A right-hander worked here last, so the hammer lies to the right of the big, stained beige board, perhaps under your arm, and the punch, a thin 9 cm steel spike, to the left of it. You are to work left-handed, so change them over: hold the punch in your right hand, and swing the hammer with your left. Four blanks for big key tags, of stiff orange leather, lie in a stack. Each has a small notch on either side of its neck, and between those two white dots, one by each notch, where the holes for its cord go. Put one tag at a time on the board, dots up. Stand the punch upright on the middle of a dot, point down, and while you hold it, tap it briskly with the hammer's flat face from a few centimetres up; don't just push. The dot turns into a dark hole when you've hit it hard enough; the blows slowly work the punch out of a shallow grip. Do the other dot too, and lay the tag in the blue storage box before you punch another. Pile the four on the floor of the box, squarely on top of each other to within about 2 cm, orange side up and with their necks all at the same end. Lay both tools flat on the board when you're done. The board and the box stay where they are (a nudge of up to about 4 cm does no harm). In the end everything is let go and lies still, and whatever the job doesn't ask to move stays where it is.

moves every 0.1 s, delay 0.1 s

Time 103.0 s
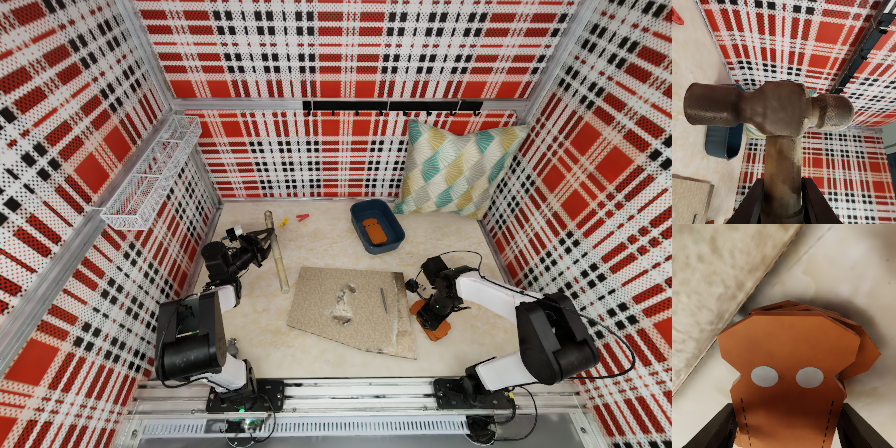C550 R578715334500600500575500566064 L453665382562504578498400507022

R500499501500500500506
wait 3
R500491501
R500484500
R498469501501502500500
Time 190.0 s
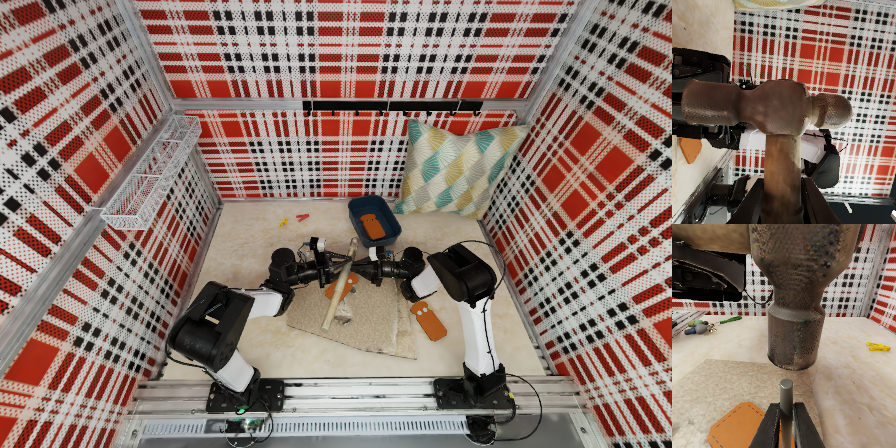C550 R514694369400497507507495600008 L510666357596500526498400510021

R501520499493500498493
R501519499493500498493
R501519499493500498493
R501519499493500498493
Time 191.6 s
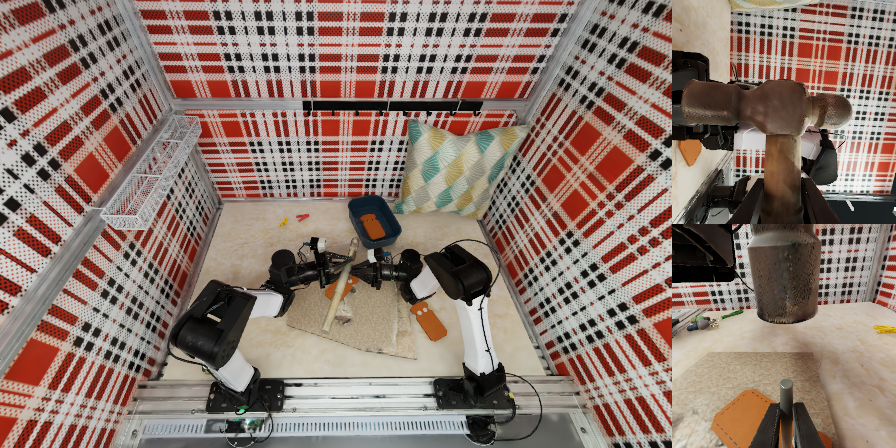C550 R514700369400501507507504600008 L511666357596498526497400506021

R501509499494500497493 L499527498501500499490
R501509499494500497493 L498562496496500501490
R501509500494500497493 L498559496495500502490
R501509499494500497493 L498533497496500501490
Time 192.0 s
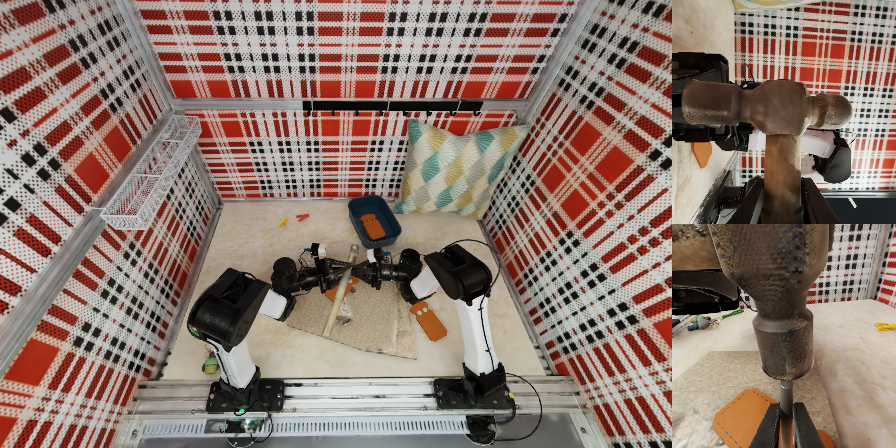C550 R514700369400501507507505600008 L511678356597496525495400502021

R501499499502500500493 L498480501494499502490
R501488499509500503493 L499446504491499503490
R497485502511500504493 L495448508492499502490
R494482504513501505493 L491460513496499501490
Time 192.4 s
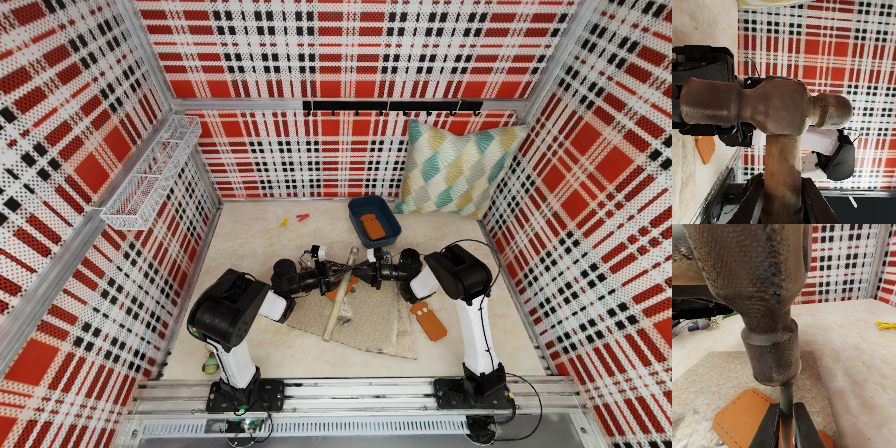C550 R514699369400501507507504600008 L511666355597496525496400502021

R490487507511500504493 L489495516493500502490
R487492509508501503493 L485519517488500504490
R490498508503501501493 L490517511490501503490
R493501506500501500493 L496509505494502501490
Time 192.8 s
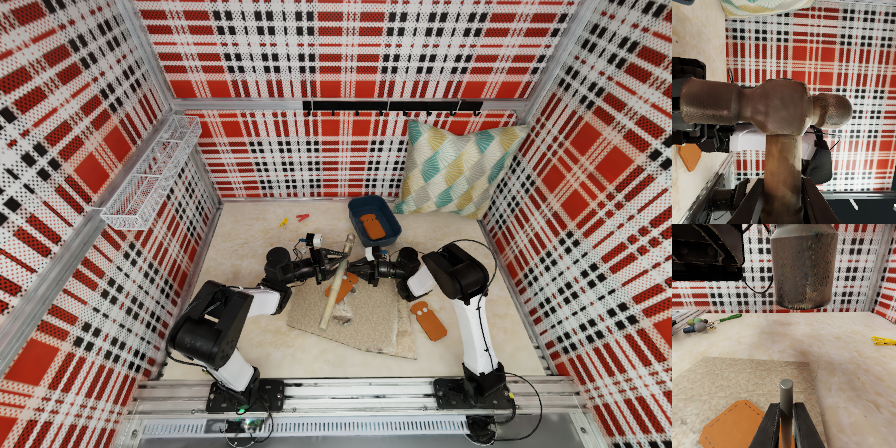C550 R510697371400498506506498600008 L507666360596499528497400506021

R496504505498501499493 L500501501497503500490
R497506504497501498493 L500498500498503500490
R498505503 L500496501
R498502502 L500495501
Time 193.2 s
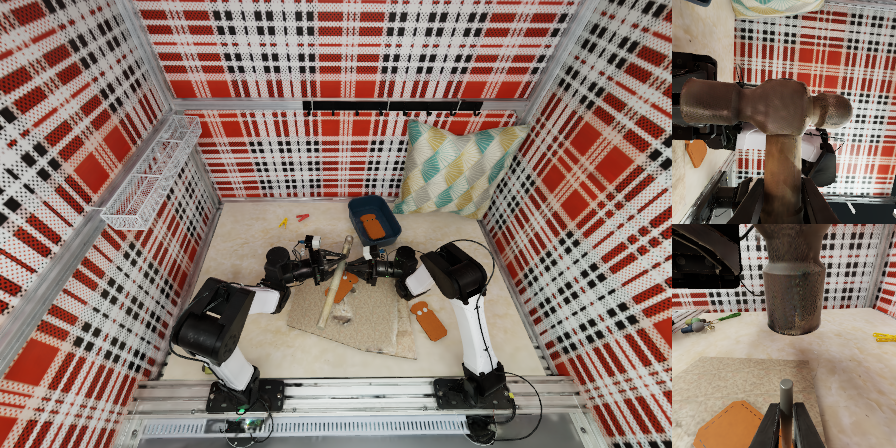C550 R510699372400500506506502600008 L507667360596500527498400508021

R498499502 L500495502
R498498502 L500495502
R498497502503501501493 L500495502
R498497502503501501493 L499496502
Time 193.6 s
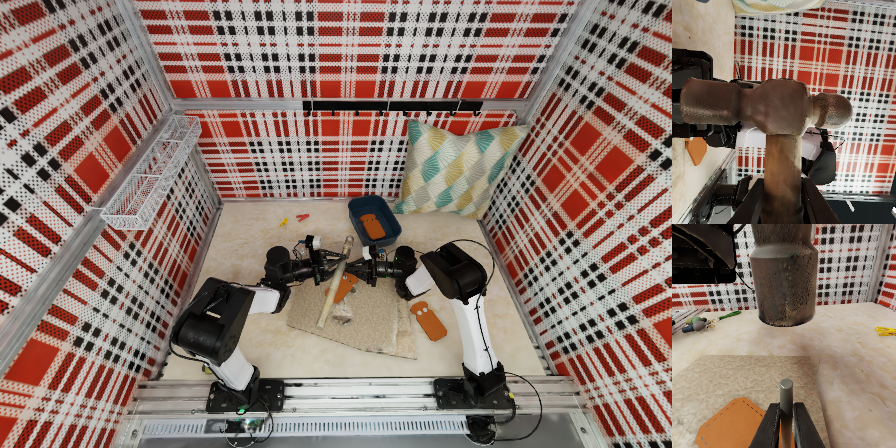C550 R510700372400501506506503600008 L507667360597500526498400508021

R499497502503501501493 L499498502
R499497501 L499499501
R500497501 L500498500
R500497500
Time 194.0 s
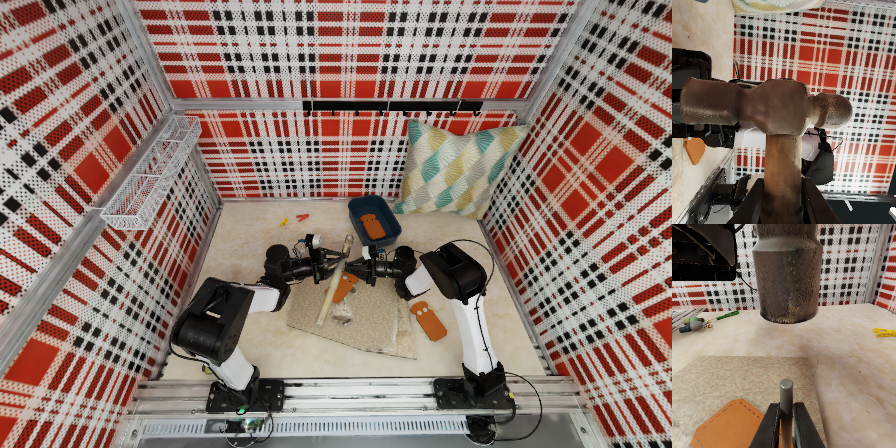C550 R510700372400500507507502600008 L507666360597500526498400509021

hold
hold
hold
hold
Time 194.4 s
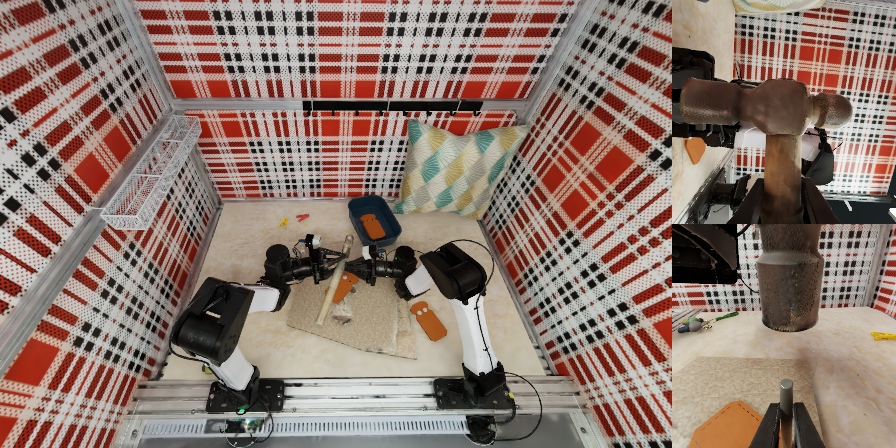C550 R510699372400499507507500600008 L507666360597500526498400510021

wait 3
R500505500497500499493 L501497499504500498490
R500509500494500497493 L502496498508500497490
R500511500492500497493 L502495498508500497490
R500513499491500496493 L501498499507499498490
R500510499493500497493 L500538498500499500490
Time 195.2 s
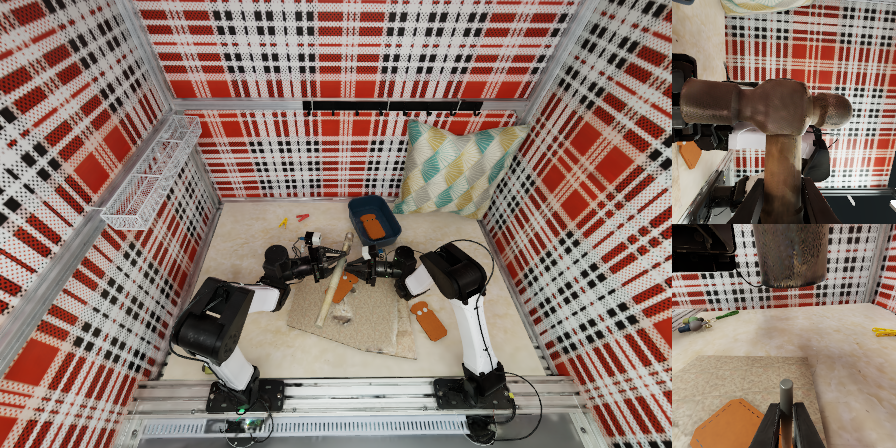C550 R510700372400501507507502600008 L506663360597496525495400502021

R500510499493500497493 L499576496494499502490
R500510499493500497493 L499574495492499503490
R500510499493500497493 L498549492493499503490
R500499499501500500493 L499482495497499501490
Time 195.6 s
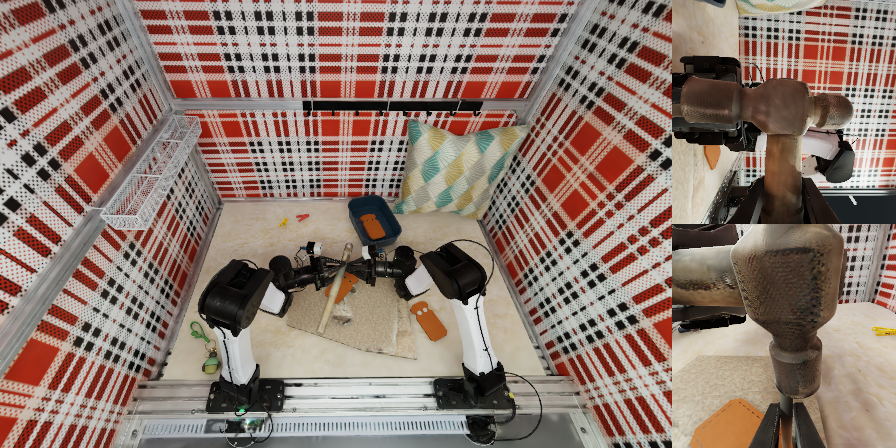C550 R510700372400501507507503600008 L507678360597496525495400503021

R500489499507500503493 L500449498495499502490
R500489499507500503493 L500452498496499502490
R500490499506500503493 L500469501
R501493500505500502493 L501507503493499503490
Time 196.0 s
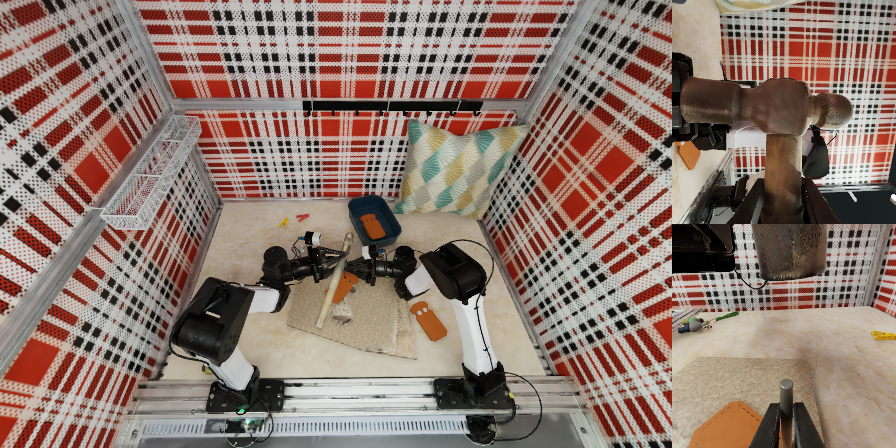C550 R509699372400499507507500600008 L506657359597492524493400495021

R501495500503500502493 L502532504486499505490
R501496500 L502529502488499504490
R501497500 L501522501492499503490
R501498500 L500516500495499502490
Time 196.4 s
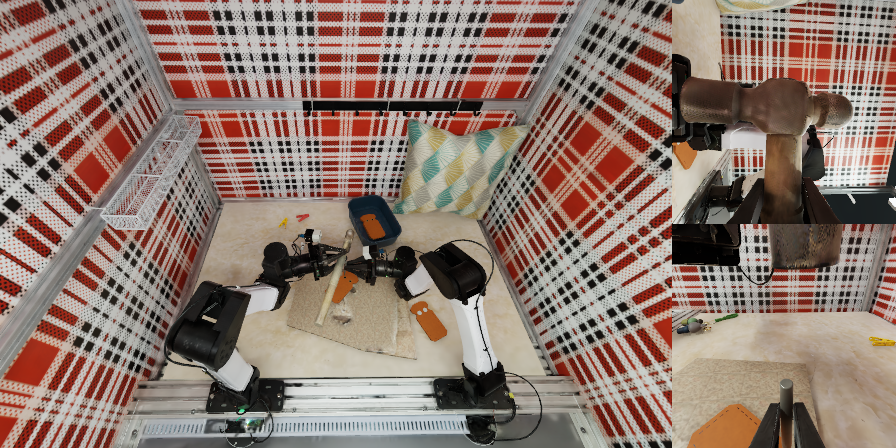C550 R509698372400498507507497600008 L507662360597498525496400505021

L500510500497499501490
L500505499
hold
hold
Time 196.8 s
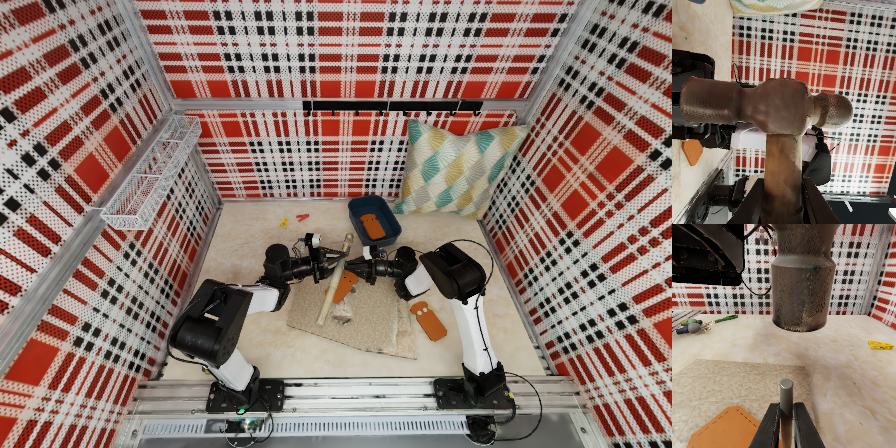C550 R509697372400497507507496600008 L506665360596500527497400509021

L501497499
L500497500
L500497500
L500497500
